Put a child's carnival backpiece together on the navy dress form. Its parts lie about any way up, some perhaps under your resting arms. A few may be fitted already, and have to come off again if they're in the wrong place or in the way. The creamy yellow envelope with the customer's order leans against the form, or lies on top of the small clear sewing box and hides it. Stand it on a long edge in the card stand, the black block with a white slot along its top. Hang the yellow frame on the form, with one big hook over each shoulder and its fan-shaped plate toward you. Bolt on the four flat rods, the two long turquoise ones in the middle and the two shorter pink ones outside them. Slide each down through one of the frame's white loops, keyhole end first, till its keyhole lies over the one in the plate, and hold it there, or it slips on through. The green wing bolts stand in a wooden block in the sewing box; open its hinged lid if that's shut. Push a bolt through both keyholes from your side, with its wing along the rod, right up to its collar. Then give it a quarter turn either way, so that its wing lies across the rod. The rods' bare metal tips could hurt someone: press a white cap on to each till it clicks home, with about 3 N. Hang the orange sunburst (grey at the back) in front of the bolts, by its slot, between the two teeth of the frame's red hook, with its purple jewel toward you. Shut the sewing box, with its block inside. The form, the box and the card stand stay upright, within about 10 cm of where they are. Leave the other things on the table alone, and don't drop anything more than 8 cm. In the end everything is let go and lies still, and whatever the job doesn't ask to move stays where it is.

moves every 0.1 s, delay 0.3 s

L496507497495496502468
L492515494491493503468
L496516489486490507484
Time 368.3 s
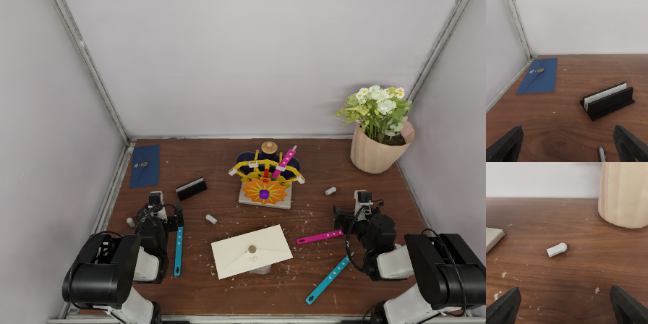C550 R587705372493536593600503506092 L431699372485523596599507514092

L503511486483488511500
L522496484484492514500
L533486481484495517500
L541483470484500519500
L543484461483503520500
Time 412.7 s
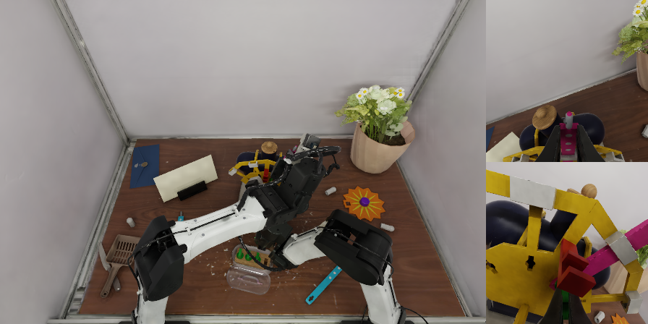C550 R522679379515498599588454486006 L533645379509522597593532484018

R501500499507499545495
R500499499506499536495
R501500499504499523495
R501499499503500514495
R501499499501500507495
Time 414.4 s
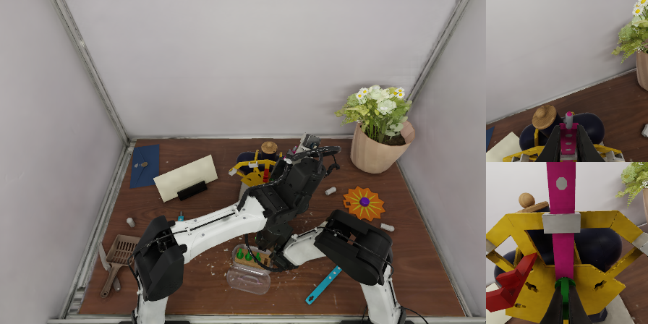C550 R522679379514498599593534487006 L533645379509522597593532484018

R501499488
R501499487499503499495
R501499486499503498495
R501499486499502498495
R501498487
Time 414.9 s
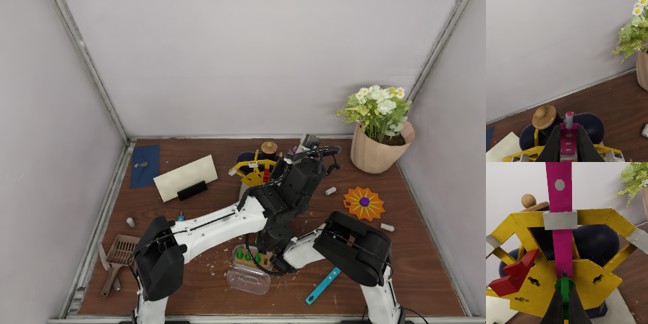C550 R522679376514497599593536488006 L533645379509522597593532484018

R503496489 L500498501
R503495490 L500498501
R502494491
R499492491
R499491493
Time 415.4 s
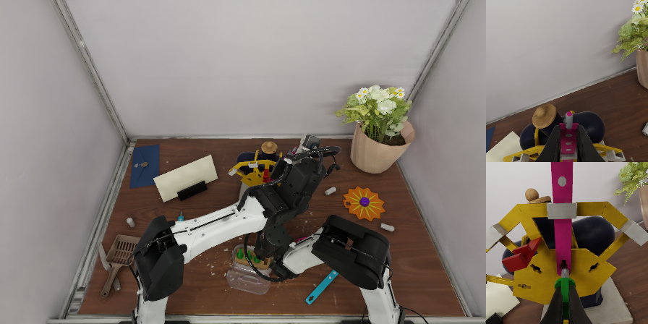C550 R521681373514498599593534487006 L533645379509522597593533483018

R499491495
R500492496 L500498500
R500492497
R500492497
R499492497
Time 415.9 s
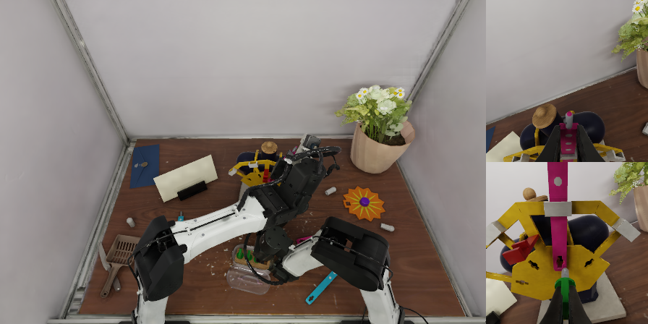C550 R521681370516499599593533485006 L533645379509522597593533483018

R499493497
R500494498
R500495499
R501496500
R501496500
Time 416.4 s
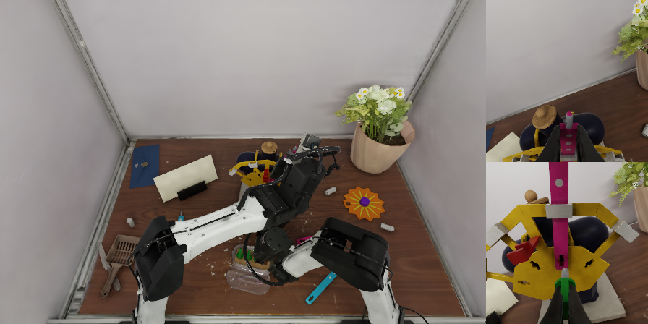C550 R521680370516498599593533485006 L533645379509522597593533484018

R500497500
hold
hold
hold
hold
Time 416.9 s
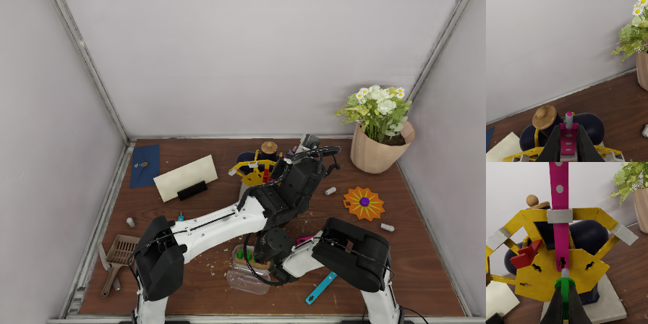C550 R521679370516498599593534485006 L533645379509522597593532484018

R501500497499500499495 L500500500
R502500493499501498495 L500499499499499501490
R497510487495501488495 L501496499
R492520482492500478495 L502492499499500502490
R486529482488499465495 L503486499
R484537484485499454495 L504484499499499502490
R483534490484500446495 L506483499499499503490
R481527495484501441495 L508484498498499504490
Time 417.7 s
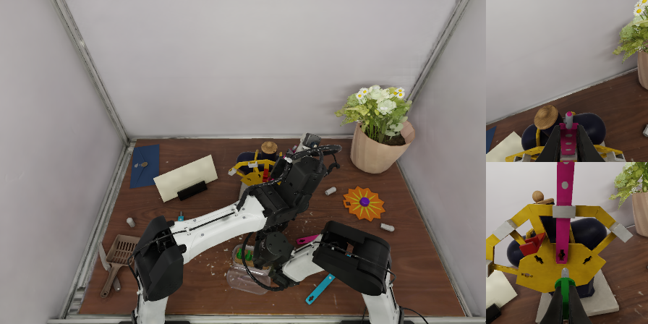C550 R519680365516499599596525485006 L533643379509522597593533484018

R478505502487501442495 L508487498498499504490
R477489506490501442495 L507488498498499504490
R475482511494501447495 L507488498497499504490
R472482515497500450495 L507488498497499504490
R473505518498499459495 L507489497497499505490
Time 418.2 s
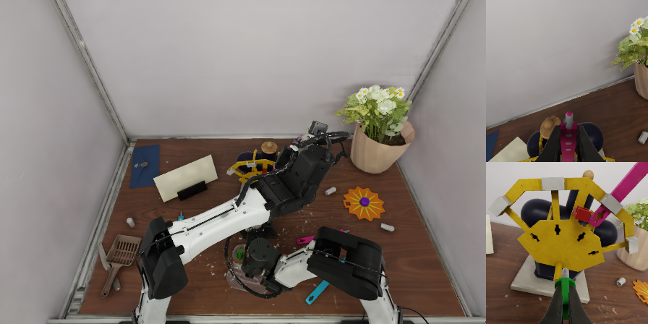C550 R512684362515505599593466487006 L535633379509521597593532485018

R477525521499498467495 L506491497497500505490
R486528519499499478495 L507490497498500504490
R494521518499499486495 L508490498499500502490
R499507513501500494495 L509494499
R498501509 L508500499499500502490
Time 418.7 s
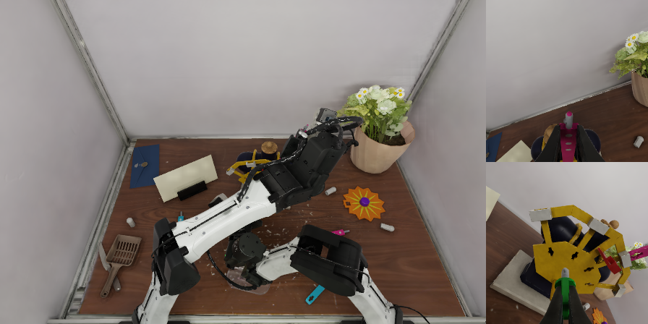C550 R503680366516500599567427489006 L537625378509521597594532485018

R496502506 L507507499498500503490
R496505505 L505510499498500503490
R496507505 L505510499498501503490
R495507505 L505508499
R497507505 L505508499
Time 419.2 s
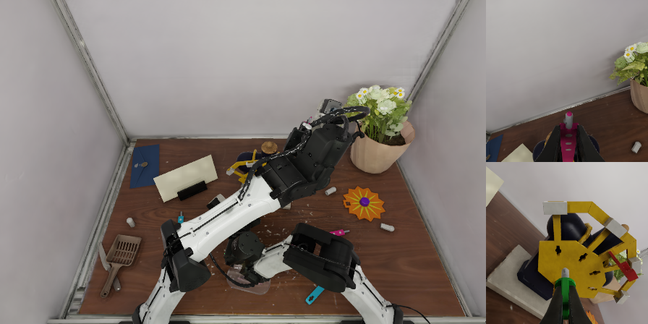C550 R502684369517499599558419489006 L539618378508519598594531486018

R499504504 L505508499
R500501502 L505507499
L505506500
L503503500
hold
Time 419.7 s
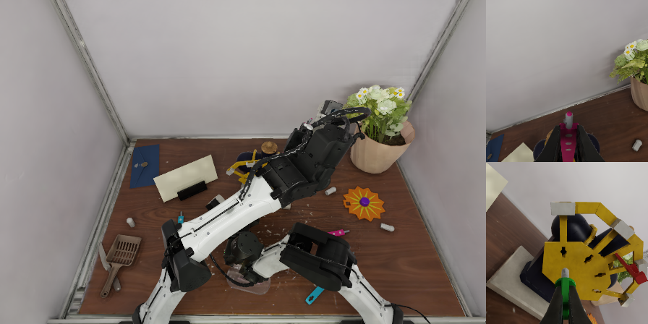C550 R501685370516499599557419490006 L539619378508520598594532485018

L500497500
L500497500
L500498500
hold
hold
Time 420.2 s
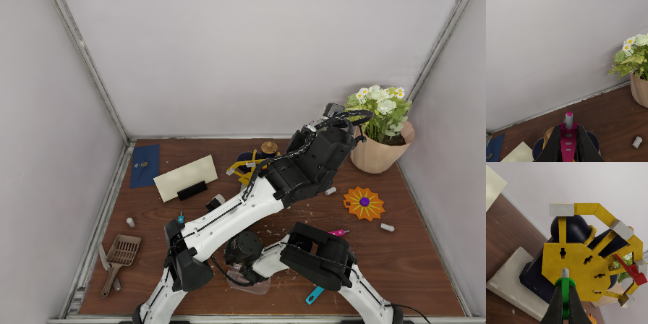C550 R501685370516498599558419489006 L540621378508521597593533485018

L499499497500499499490
L497499494
L496497486498500496490
L494495478497502494490
L476485483495504485490
L458473491493505478490
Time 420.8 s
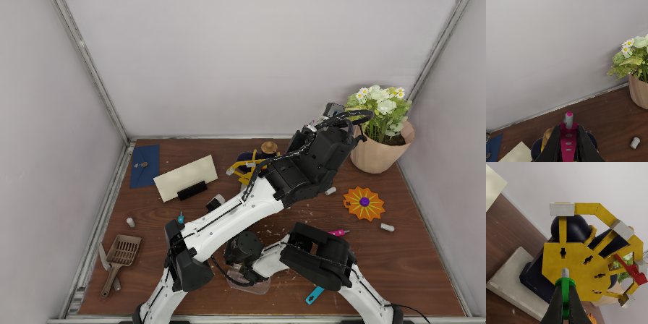C550 R501685370516498599558419489006 L540621377509522597593532484018

L438463507493504469490
L426460521493502463490
L424474528493502462490
L432485528493504461490
L440496525494506462490
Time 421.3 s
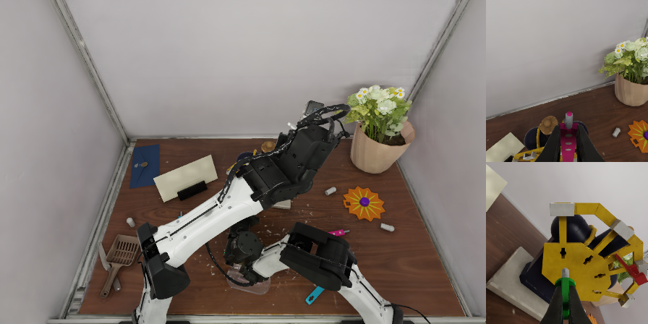C550 R501685370516498599558419489006 L530618374518528594597512478018

L443498524496507461490
L442500520499507462490
L442499517501507462490
L442500512504508463490
L443501509506508465490
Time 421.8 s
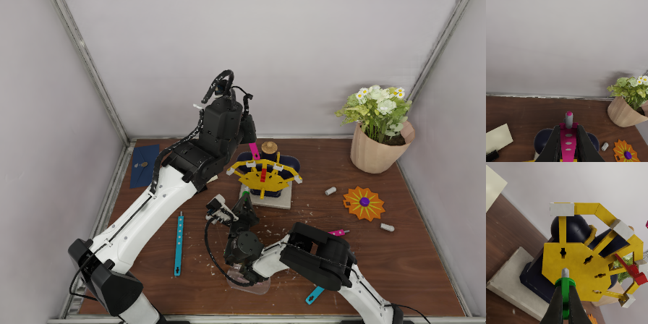C550 R501685370516498599558419489006 L496619388525529592594468485018

L444505502508508468490
L444507498510508470490
L446516494510504475490
L446523492509500480490
L473523489507500487490
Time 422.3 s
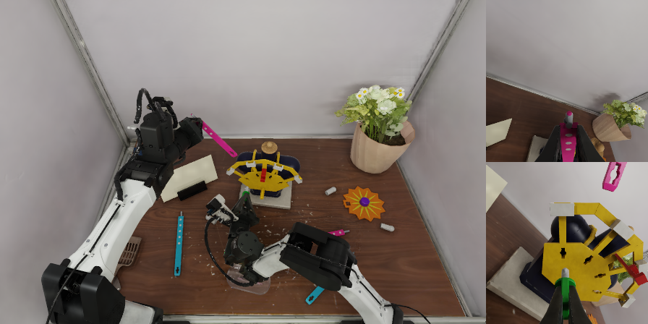C550 R501685370516498599558419489006 L465632395532523592574433491018

L497519488506501492490
L513503489507503496490
L517492490508504498490
L510484493508503499490
L504483494508501500490
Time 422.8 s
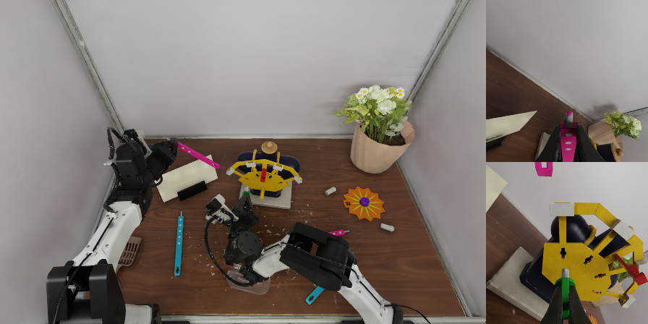C550 R501685370516498599558419489006 L447650394530520593559419498018

L501486495507501500490
L501488495506501500490
L501489495505501500490
L501490495505501500490
L501490496504501500490
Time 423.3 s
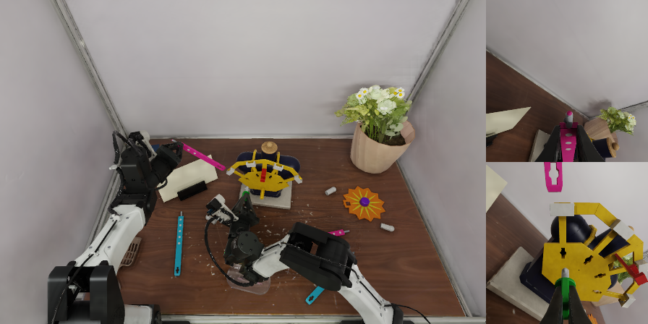C550 R501685370516498599558419489006 L451651393534517593557418494018

L501493497503501500490
L501496499
hold
hold
L499502500
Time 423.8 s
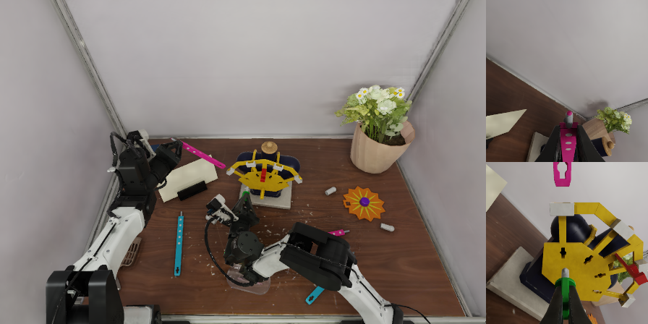C550 R501685370516498599558419489006 L452648392534513593557418491018

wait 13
L501502500500499500490
L501502500
L502504500
L504503500
L506504500
L506502500
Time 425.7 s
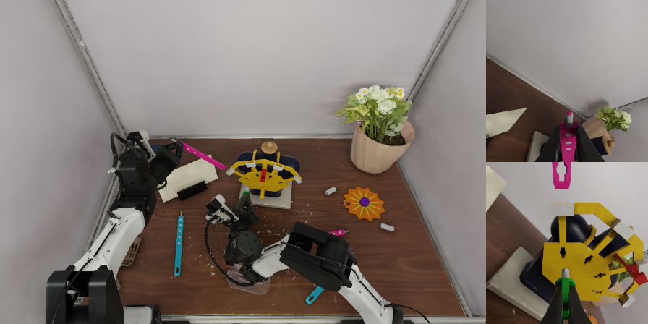C550 R501685370516498599558419489006 L452649392535514593557418491018

L503498501
L500495502503499500490
L500495501
L500495501
L500495501
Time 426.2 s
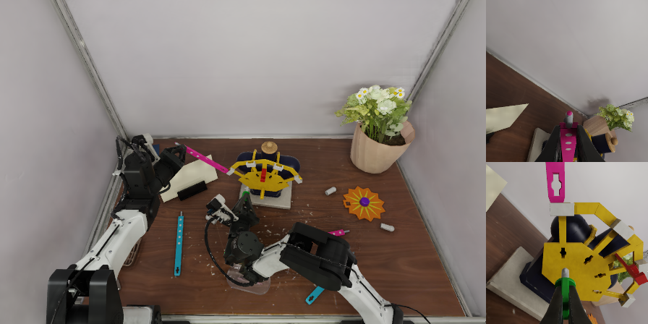C550 R501685370516498599558419489006 L454652391535515593557418492018

L500495501
L500495501
L500496501
L501498501
hold
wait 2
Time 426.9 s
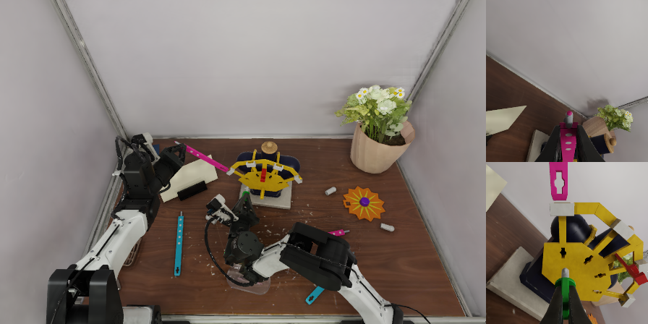C550 R501685370516498599558419489006 L454651391535513593557418490018

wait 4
L502502500
L503503500
L504504500
L504505500
L504506500
L503506500
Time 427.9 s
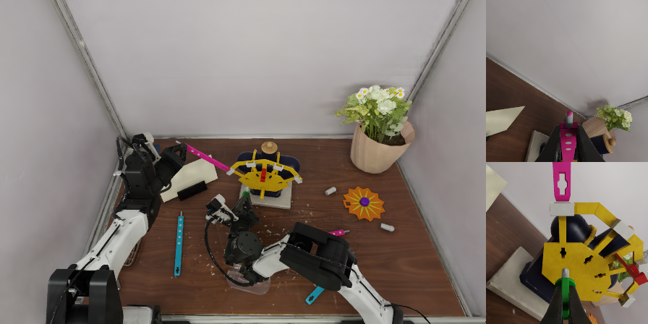C550 R501685370516498599558419489006 L455650391535512593557419490018

L502505500
L501504500
L501504500
L501504500
L500503500
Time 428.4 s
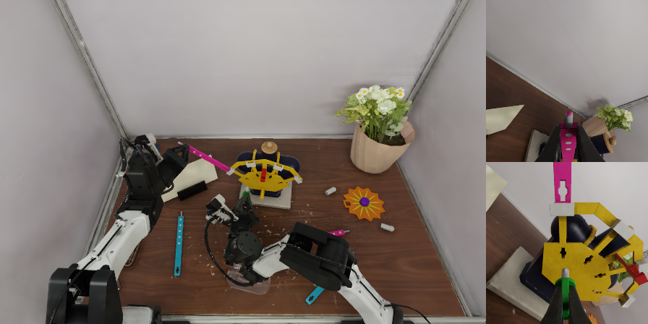C550 R501685370516498599558419489006 L456651391535513593557419490018

L500503500
L500503500
L500502500
L500502500
L500502500
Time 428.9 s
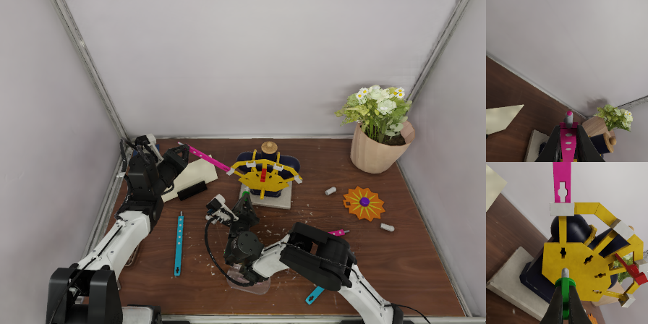C550 R501685370516498599558419489006 L456652391534512593557419490018

L500502501
L500502501
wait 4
R499500501 L500500501501499500490
R498501502499499500495 L501499501502497500490
R497501504 L508503500502497500490
R496500505 L513507499502498500490
R496497506 L516510499502498500490
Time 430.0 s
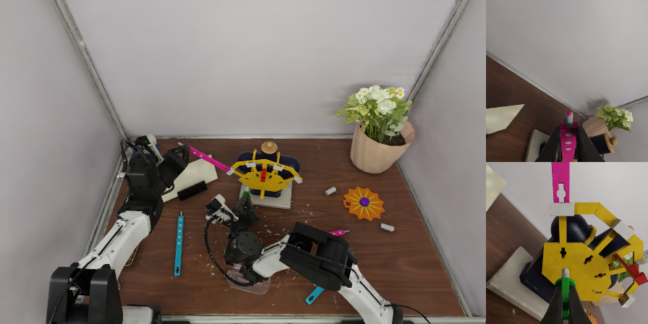C550 R501685370516498599558419489006 L456652391534513593557418490018

R496495508 L517510499502497499490
R497496508 L517510499502497499490
R498496508 L516510499503497499490
R499497508 L516510498502498499490
R499497508 L517511498
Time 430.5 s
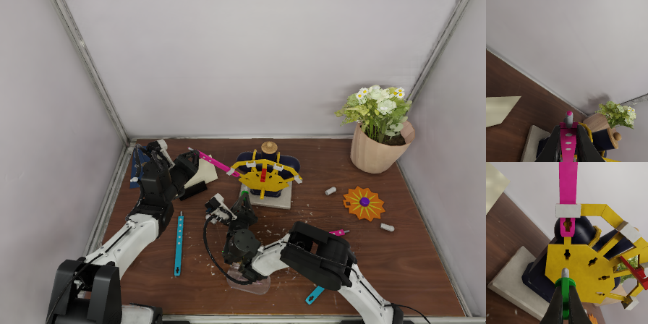C550 R500686372516500599557419491006 L464657390535513593557419490018

R499496508 L514509498501499500490
R499496507 L510508498500499500490
R498496505 L504503499
R498496503
R498495502
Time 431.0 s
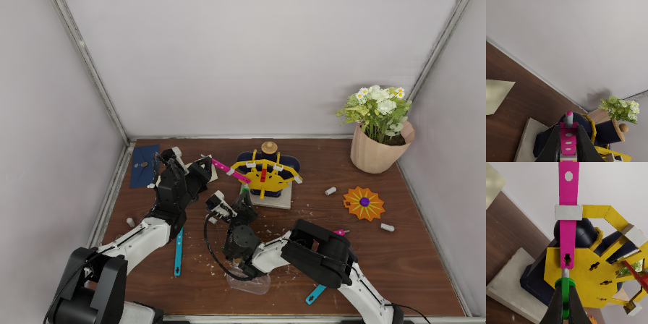C550 R501686374516500599557418491006 L472663389535514593557419490018

R498495502
R498495502
R499496502
R500496501
R500497501
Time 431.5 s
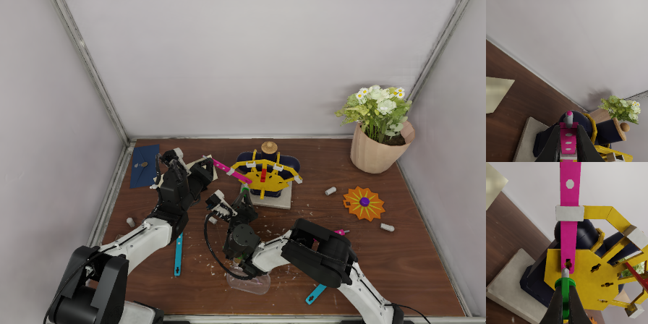C550 R501686375516500599557418491006 L473664389535514593558419491018

R500497500
R500497500
R500497500
R500498500
R501498500
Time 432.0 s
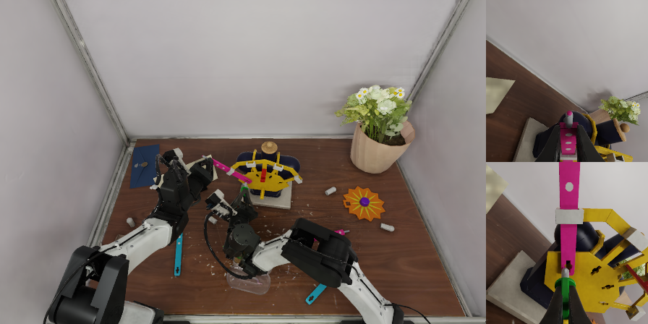C550 R500686375515500599557419491006 L473664389534513593557419491018

R501498500
hold
hold
hold
R500498499
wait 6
R501498499
R501498499
R501498500
R502499500
R502500501
R502501503
R502502506
R501503508
R501503511
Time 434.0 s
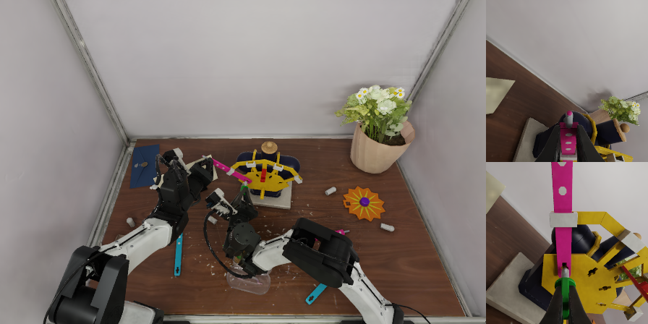C550 R500684375515499599558419491006 L473664389534513593557419491018

R500502512
R499501511
R500501512
R500501513
R500501512
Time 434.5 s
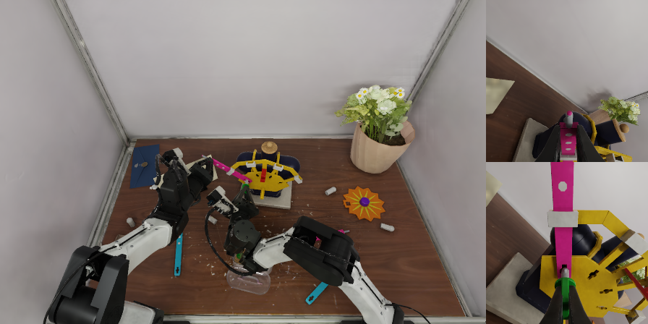C550 R501685377515500599558419491006 L473664389534513593557419490018

R501500512
R501500512501500501495
R501500509
R500500507
R500500506
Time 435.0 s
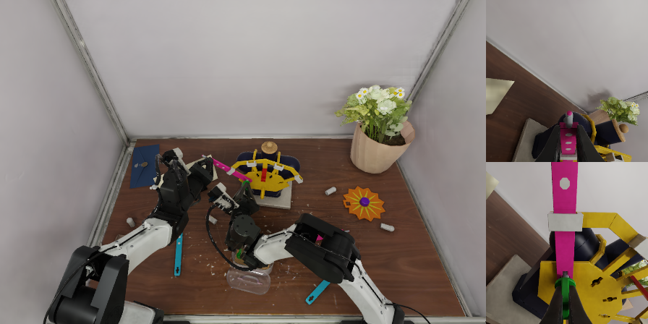C550 R502685380515500599557418491006 L473664389534513593557418490018

R500500505
R500500505
R500500505
R500500505
R499500504
R499501503 L499502500
L499502500
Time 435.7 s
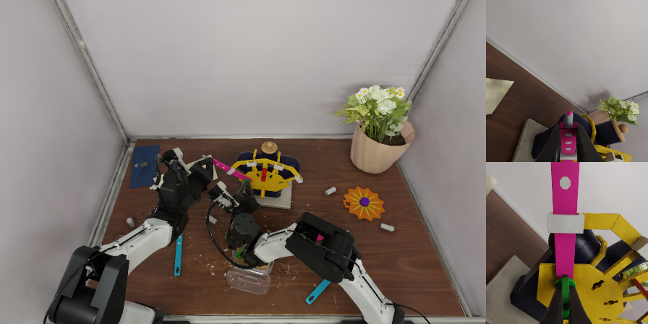C550 R502684381516500599557418491006 L473663389534512593557418490018

L499502500
L499502500
L500502500
hold
hold
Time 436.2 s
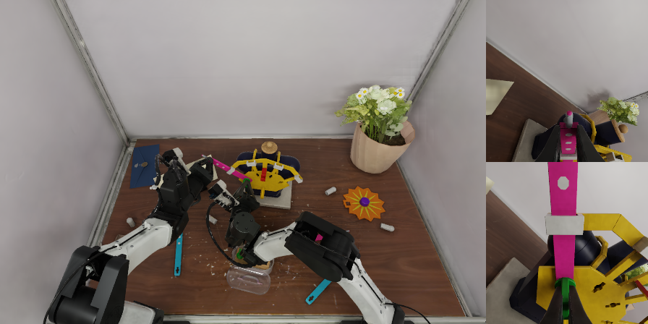C550 R502684382516499599558419490006 L473663389534512593557418490018

hold
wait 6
R500500500501500506495
R500500500502499512495
R500500500505499527495
R500500500507499539495
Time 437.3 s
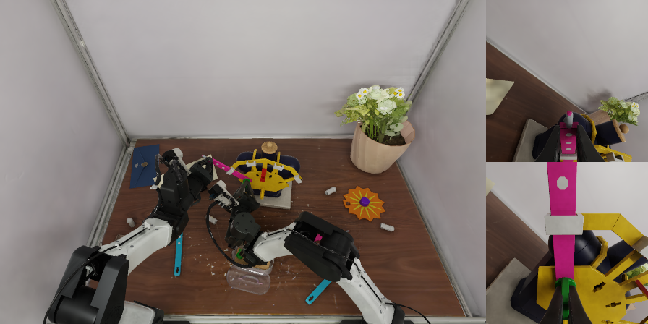C550 R502685382516499599558419490006 L473664389534513593557419490018

R500500500509498552495
R500500500510498561495
R500500500511497567495
R500499500512497569495
R500499500511497566495
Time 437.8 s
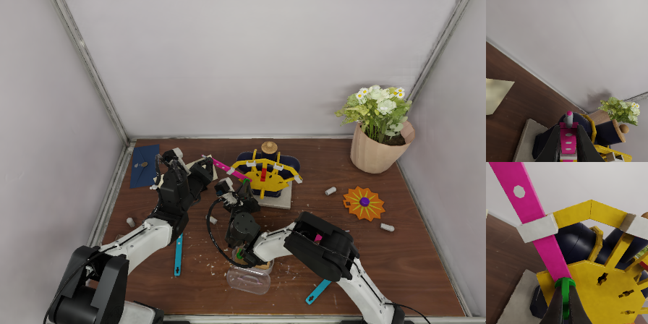C550 R502685382516499599580442487006 L473664389534513593557419490018

R501499500511497563495
R501500500509497551495
R501499500507498539495
R501500500505498525495
R501500500503498515495
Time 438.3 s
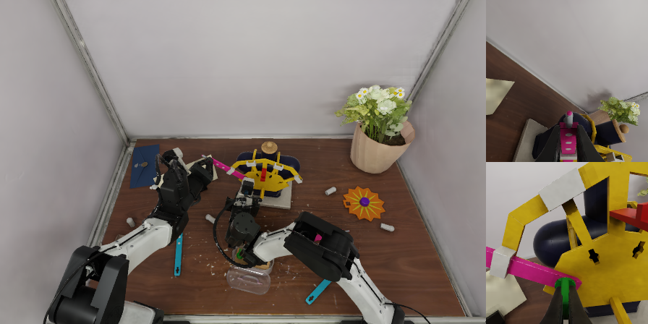C550 R501685382516499599596525485006 L473664389534513593557419490018

R501499500502499508495
R501500500501499504495
hold
hold
hold
